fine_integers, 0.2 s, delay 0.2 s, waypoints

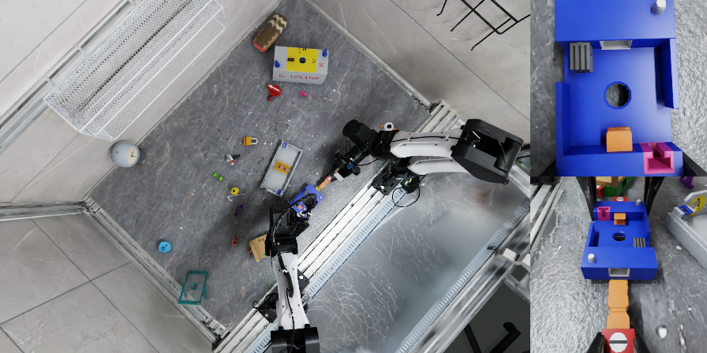R 163 -117 33, 3 87 -49, 100 -3 1, 21. L 172 62 23, -3 -50 -87, -100 5 0, 72. Camera 289 91 928, 5 -5 -100, -73 -68 0
16292,-11673,3298,-16005,-15663,-9476,2123,17168,6226,2325,18697,-19745,5013,7192

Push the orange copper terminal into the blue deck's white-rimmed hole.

16463,-11137,2942,-16196,-15591,-9397,0,17105,6159,2283,18819,-19682,5023,3031
